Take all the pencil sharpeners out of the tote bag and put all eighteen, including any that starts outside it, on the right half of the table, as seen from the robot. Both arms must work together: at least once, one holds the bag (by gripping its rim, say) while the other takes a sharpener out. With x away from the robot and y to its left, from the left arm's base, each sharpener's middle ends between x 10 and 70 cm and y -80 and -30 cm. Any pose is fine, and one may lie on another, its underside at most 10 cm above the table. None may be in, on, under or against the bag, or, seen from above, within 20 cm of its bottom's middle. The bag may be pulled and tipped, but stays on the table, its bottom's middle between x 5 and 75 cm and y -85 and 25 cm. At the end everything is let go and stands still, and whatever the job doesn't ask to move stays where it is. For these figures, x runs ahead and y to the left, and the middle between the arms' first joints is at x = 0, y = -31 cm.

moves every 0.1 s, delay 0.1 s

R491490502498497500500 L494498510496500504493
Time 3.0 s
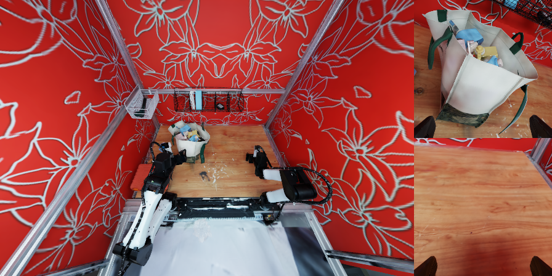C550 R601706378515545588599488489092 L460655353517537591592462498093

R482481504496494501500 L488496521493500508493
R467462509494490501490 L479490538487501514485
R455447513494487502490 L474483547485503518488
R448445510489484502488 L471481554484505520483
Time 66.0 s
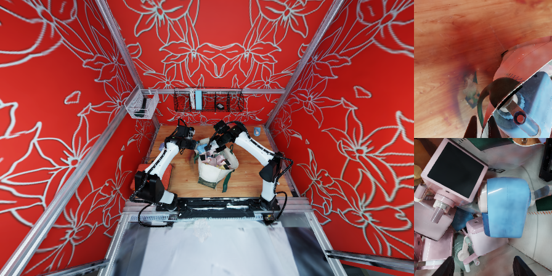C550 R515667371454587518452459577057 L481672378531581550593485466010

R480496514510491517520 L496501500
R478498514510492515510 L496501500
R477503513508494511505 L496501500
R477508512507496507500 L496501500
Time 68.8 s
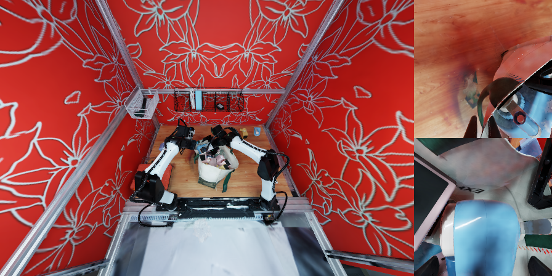C550 R502677378435574520455442568088 L481672378531581550593485466010

R499515509500497497500 L496501500
R499504506 L496501500
R500494505 L496501500
R500491504503499501500 L496501500
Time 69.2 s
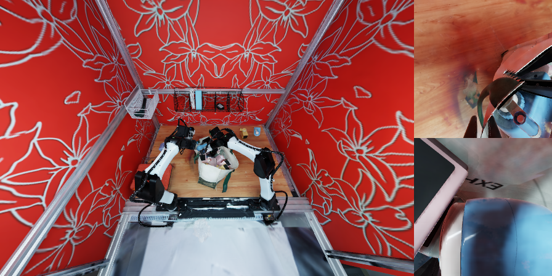C550 R501685379438577516451446569088 L481672378531581550593485466010

R500492504 L496501500
R500492504 L496501500
R500492504 L496501500
R501493503 L496501500
R502497502 L496501500
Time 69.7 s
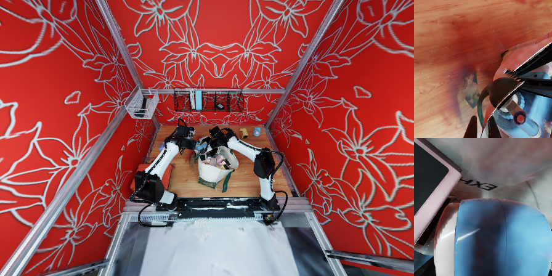C550 R501684380438576517451445567088 L481672378531581550593485466010

R502499501 L496501500
R502499501 L496501500
R502499501 L496501500
R502499501 L496501500
L496501500
L496501500
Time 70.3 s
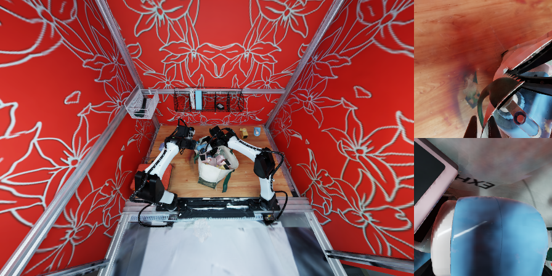C550 R501683380438576518450444566088 L481672378531581550593485466010

L496501500
L496501500
R500499499499500500460 L496501500
R500499499500500500460 L496501500
R500499499500500500460 L496501500
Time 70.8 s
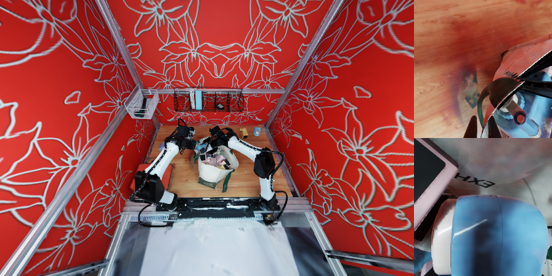C550 R501683380438576518451444567066 L481672378531581550593485466010

R499501499500500500460 L496501500
R499500499500500500460 L496501500
R499500499500500500460 L496501500
L496501500
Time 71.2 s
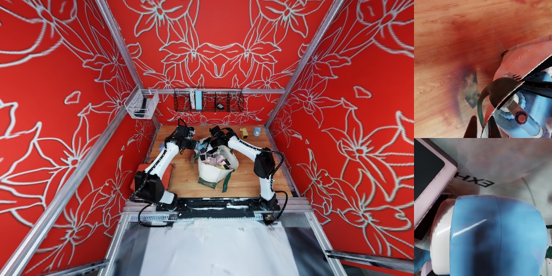C550 R502683380438576518451444567065 L481672378531581550593485466010

L496501500
L496501500
L496501500
L496501500
L496501500
L496501500
L496501500
R504488497501503500490 L496501500
R508477494502505500490 L496501500
R515462489502510501490 L496501500
R520449486502513502490 L496501500
R527439476497519505490 L496501500
R532437468492524506490 L496501500
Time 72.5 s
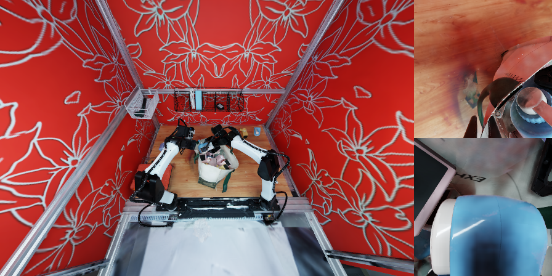C550 R505677379441577523455444570065 L481672378531581550593485466010

R541447458484530506490 L496501500
R547458453478535506490 L496501500
R553471449473539505490 L496501500
R556480448470542504490 L496501500
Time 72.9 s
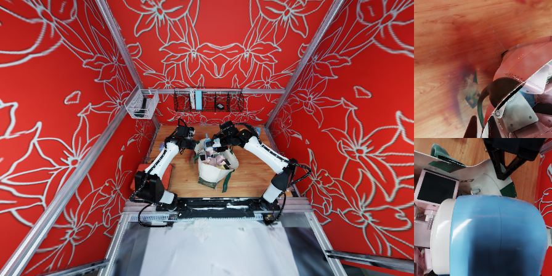C550 R517656368442575533479448583065 L481672378531581550593485466010

R558487446469544504490 L496501500
R560491445469545504490 L496501500
R561493445471546504490 L496501500
R561494445472547504490 L496501500
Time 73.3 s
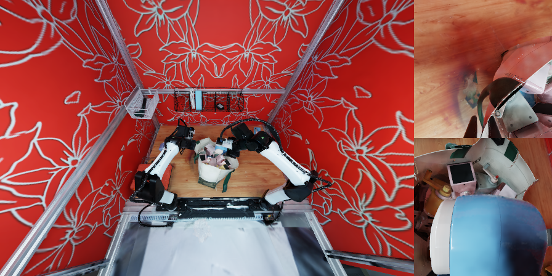C550 R537647350454582534524475594065 L481672378531581550593485466010

R554497451476542503490 L496501500
R548500458479538502490 L496501500
R530503473486526501490 L496501500
R516505487491516500490 L496501500
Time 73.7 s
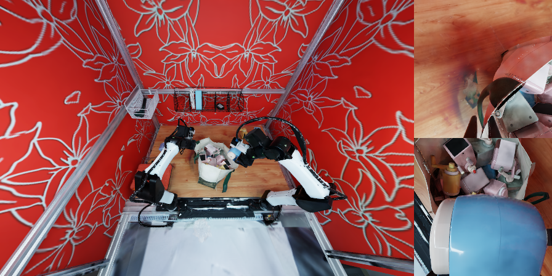C550 R551644335462587532557495582065 L481672378531581550593485466010

R505504496496508500490 L496501500
R501504500498504499490 L496501500
R499503501 L496501500
R499502501 L496501500
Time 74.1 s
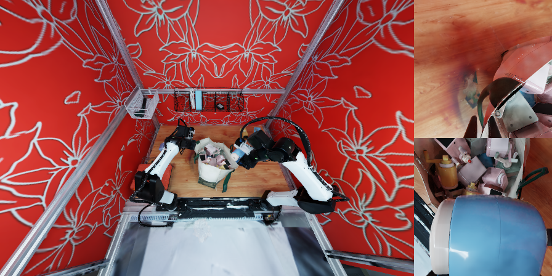C550 R555644331466589531568501573065 L481672378531581550593485466010

R498502501 L496501500
R498502501 L496501500
R498502501 L496501500
R499502501 L496501500
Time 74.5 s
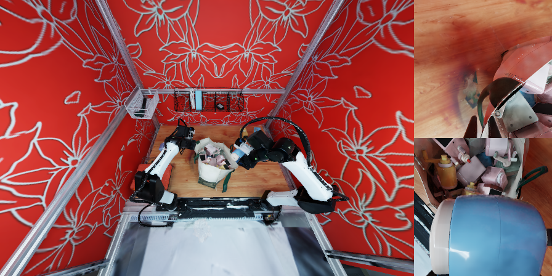C550 R555644331467589531569500573065 L481672378531581550593485466010

L496501500
L496501500
L496501500
L496501500
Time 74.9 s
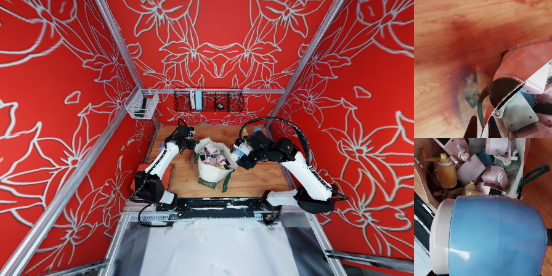C550 R555645331467590531568500573065 L481672378531581550593485466010

L496501500
L496501500
L496501500
L496501500
L496501500
L496501500
R503500514501503501490 L496501500
R507501528501506501490 L496501500
R512503549500512500490 L496501500
R514504563500515500490 L496501500
R514501572501516502490 L496501500
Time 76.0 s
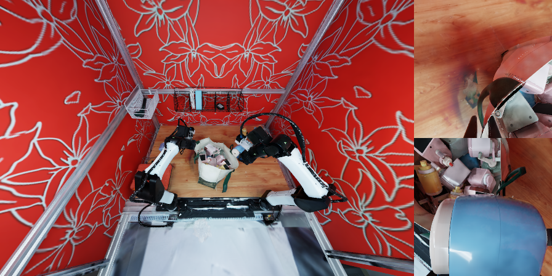C550 R559647341473590533576499565065 L481672378531581550593485466010

R514497575503517503490 L496501500
R515497576504517504490 L496501500
R515500577505517504490 L496501500
R516511575506517504490 L496501500
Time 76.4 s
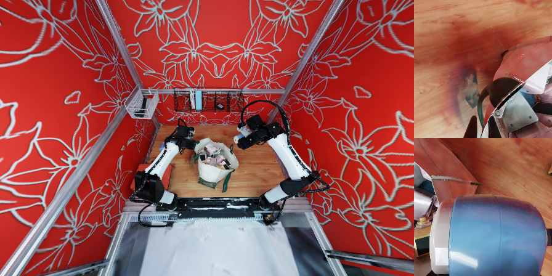C550 R564650365481591538588499547065 L481672378531581550593485466010

R516519573507516504490 L496501500
R515530568509514504490 L496501500
R514539566512513504490 L496501500
R513550562513511504490 L496501500
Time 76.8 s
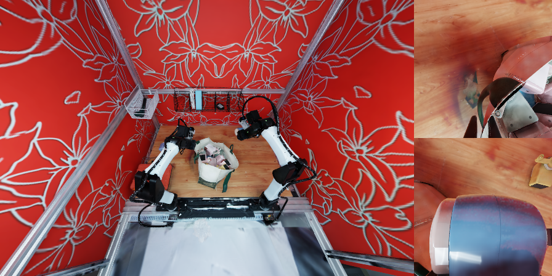C550 R569660386485589544594499533065 L481672378531581550593485466010

R512553563515509505490 L496501500
R510550567518508506490 L496501500
R509546570519508506490 L496501500
R505535568518507505490 L496501500
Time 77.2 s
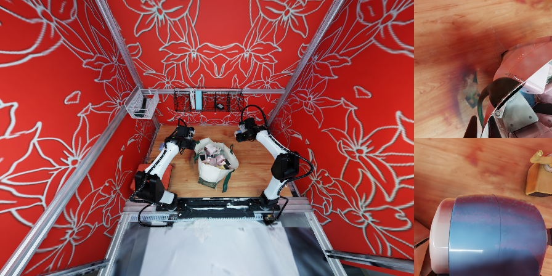C550 R573682400488586550597499525065 L481672378531581550593485466010

R503527565516506505490 L496501500
R500518562514504504490 L496501500
R500514561511504503490 L496501500
R498508559510503503490 L496501500
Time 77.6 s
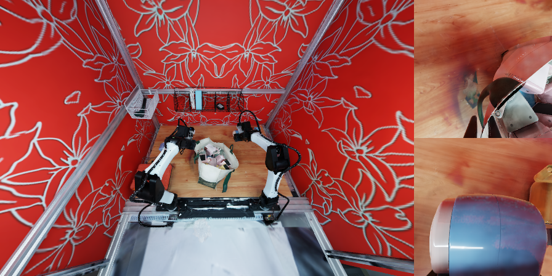C550 R574698416489581557598499521065 L481672378531581550593485466010

R498505556509503503490 L496501500
R500504542507503502490 L496501500
R501505531506503502490 L496501500
R503508520504502502490 L496501500
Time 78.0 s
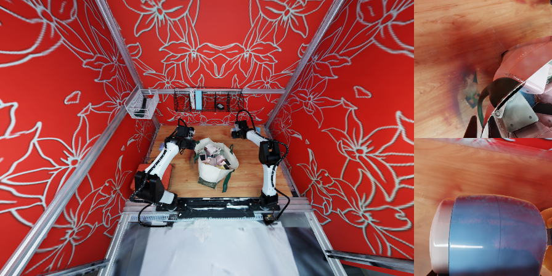C550 R572705429488579561598499520065 L481672378531581550593485466010

R504509517504502502490 L496501500
R504510516504502502490 L496501500
R503511516505502502490 L496501500
R503509513503502502522 L496501500
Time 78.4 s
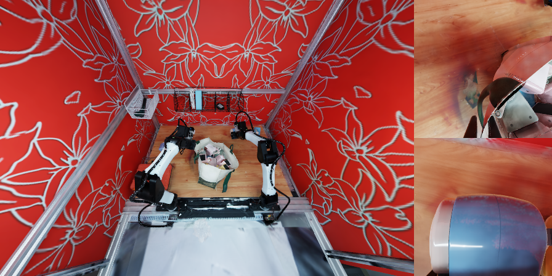C550 R572709432488578562598499520065 L481672378531581550593485466010

R504508509502502501522 L496501500
R505507505500502501519 L496501500
R505506504 L496501500
R506507502 L496501500
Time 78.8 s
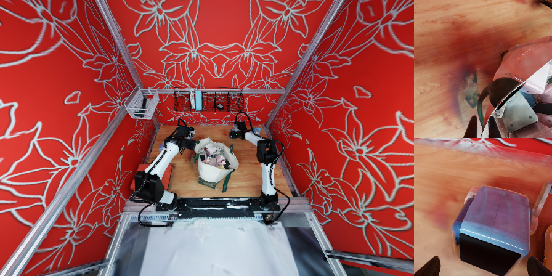C550 R572710434488575564598499520085 L481672378531581550593485466010

R506507502 L496501500
R505494497 L496501500
R504479492 L496501500
R503464478 L496501500
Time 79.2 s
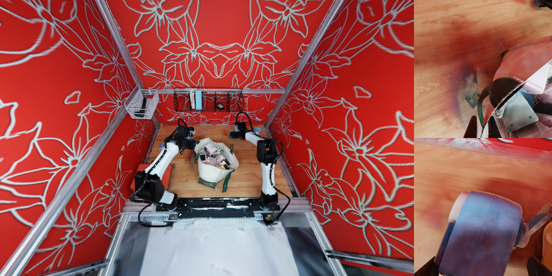C550 R573711434489576564598499518085 L481672378531581550593485466010

R503451465 L496501500
R503436449500499500500 L496501500
R501429441500498500500 L496501500
R495429439497496499500 L496501500
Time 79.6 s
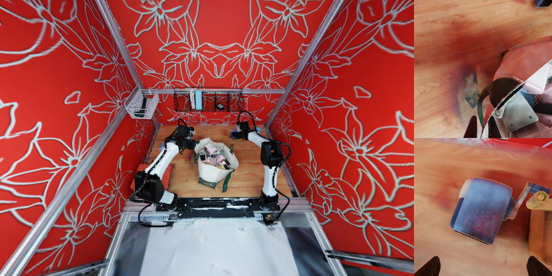C550 R574704427489578562598500518085 L481672378531581550593485466010

R490436438493494498500 L496501500
R482441439489492497500 L496501500
R477442438486491496500 L496501500
R477437438486490496500 L496501500
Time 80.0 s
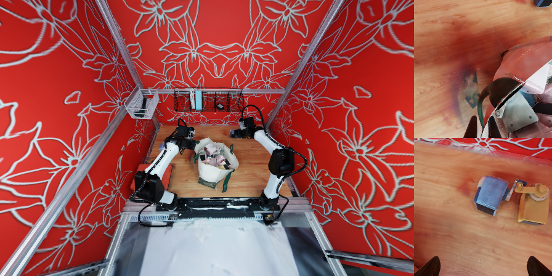C550 R572680411487579560598499522085 L481672378531581550593485466010

R478435435486490496500 L496501500
R479442427485488495500 L496501500
R478449420485486495500 L496501500
R476464411485483494500 L496501500
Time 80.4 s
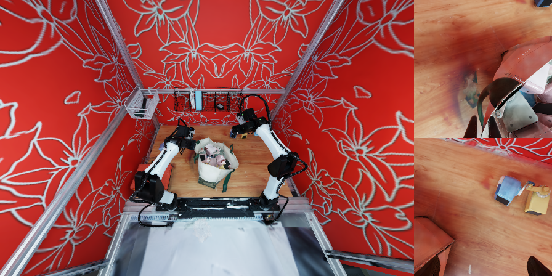C550 R564658399483583553595499532085 L481672378531581550593485466010

R474472407486481494500 L496501500
R473480404489479495496 L496501500
R473482407493478496500 L496501500
R474486409495477497495 L496501500
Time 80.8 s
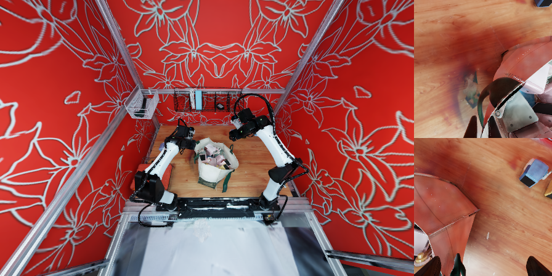C550 R554650379479588543589499546084 L481672378531581550593485466010

R475490413495477497500 L496501500
R479495426495480497500 L496501500
R484498437495483497500 L496501500
R495500458496490498500 L496501500
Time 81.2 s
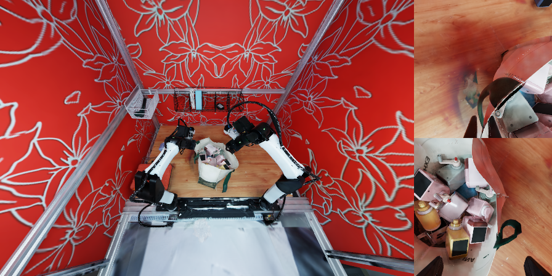C550 R544645356471589535576499565080 L481672378531581550593485466010

R503500473497495498500 L496501500
R508500483497498499500 L496501500
R509499486 L496501500
R509499486 L496501500
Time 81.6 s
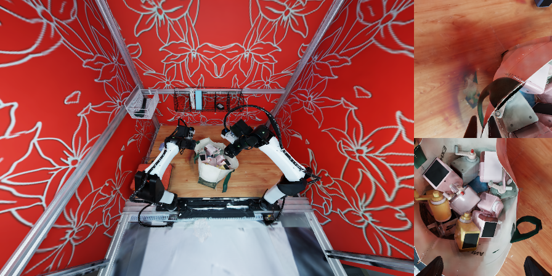C550 R540645349469590532570499571080 L481672378531581550593485466010

R508499485 L496501500
R507498487 L496501500
R504498491 L496501500
R501500495 L496501500
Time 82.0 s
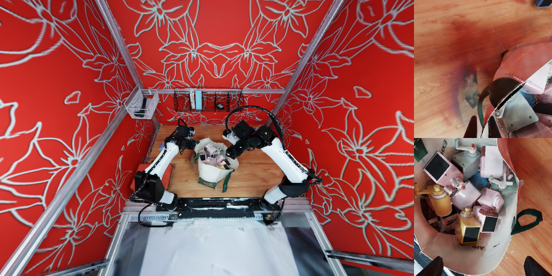C550 R543645346470590530570499572080 L481672378531581550593485466010

R499502498 L496501500
R498501500 L496501500
R498501500 L496501500
L496501500
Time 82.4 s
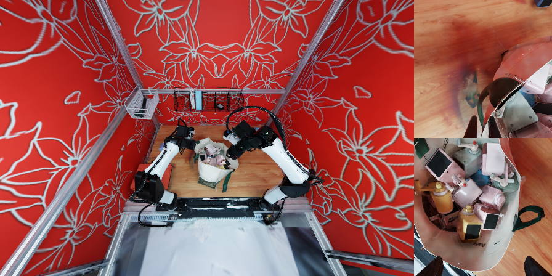C550 R543645345470591529569500572080 L481672378531581550593485466010

L496501500
L496501500
L496501500
L496501500
L496501500
L496501500
L496501500
L496501500
L496501500
L496501500
L496501500
L496501500
R492506503500496502510 L496501500
R485513505499491504510 L496501500
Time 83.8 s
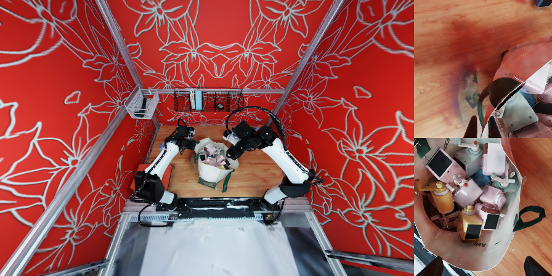C550 R543645345469591529569500572082 L481672378531581550593485466010

R469525509500480509508 L496501500
R456532512501471514500 L496501500
R445535516505463521500 L496501500
R439532519509459526500 L496501500
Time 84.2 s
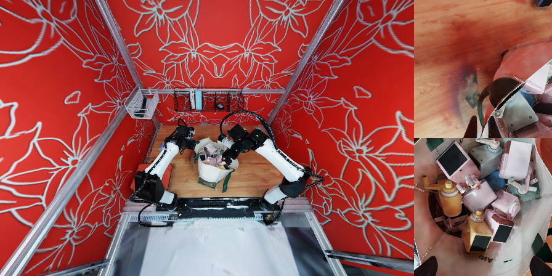C550 R535656346461590518556507583091 L481672378531581550593485466010

R435530520514457530500 L496501500
R434528520518457533500 L496501500
R442519518520462532500 L496501500
R451510516520467530500 L496501500
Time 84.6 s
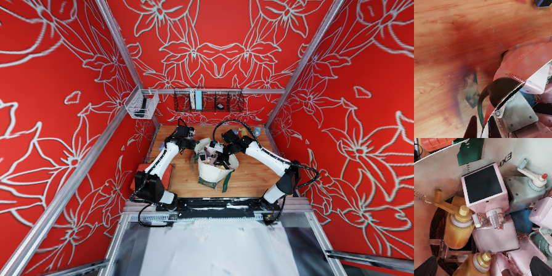C550 R519673351438578503519512597091 L481672378531581550593485466010

R466496513517477523500 L496501500
R480489509512486517500 L496501500
R490487506508492511500 L496501500
R496491504504495507500 L496501500
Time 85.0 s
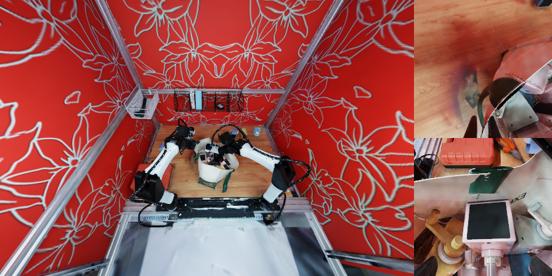C550 R509676354424565497497501600091 L481672378531581550593485466010

R499495502502497504500 L496501500
R501497502502498503500 L496501500
R501498502 L496501500
L496501500
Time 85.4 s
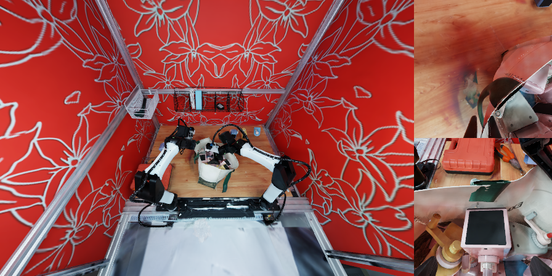C550 R508675355421562497494498600091 L481672378531581550593485466010

L496501500
L496501500
L496501500
L496501500
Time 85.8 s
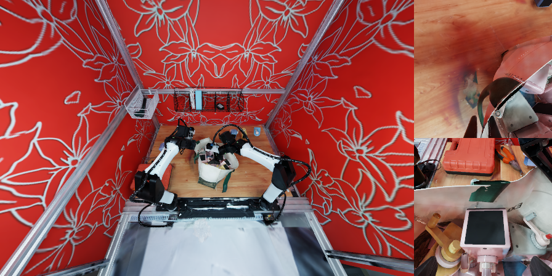C550 R508675355421561496494498600091 L481672378531581550593485466010

R493504498499500500500 L496501500
R485509496 L496501500
R479513497 L496501500
R476519497 L496501500
R477521498 L496501500
R480520501498502498500 L496501500
